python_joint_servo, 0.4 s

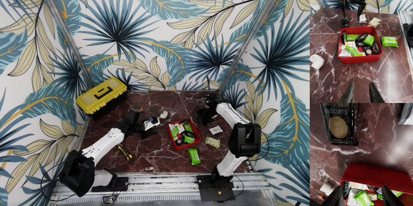R joints -1 101 79 -58 -11 72, 358 -272 100, 14 19 -97, -93 -31 -19, 60. L joints -29 77 51 -21 41 35, 251 42 173, 12 -83 -55, -99 -16 2, 22. Camera -109 70 895, 62 -3 -78, -2 -100 2
right.servo_j([-0.014, 1.758, 1.376, -1.020, -0.197, 1.250])
right.gripper.move(0.060)
left.servo_j([-0.501, 1.345, 0.893, -0.359, 0.718, 0.613])
left.gripper.move(0.022)

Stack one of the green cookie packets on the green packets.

right.servo_j([0.172, 1.467, 1.107, -0.784, -0.186, 1.349])
right.gripper.move(0.061)
